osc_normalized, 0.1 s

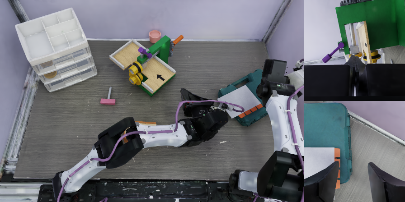R 289 -454 189, 33 -69 -65, -89 -46 4, 47. L 339 -128 175, 99 10 -12, -13 12 -98, 0. Camera -153 4 980, 49 -1 -87, -1 -100 0

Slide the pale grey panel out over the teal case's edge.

[0.000, 0.000, 0.000, 0.000, 0.000, 0.000, -0.08, -0.039, -0.021, -0.004, -0.110, 0.001, 0.000, 1.00]
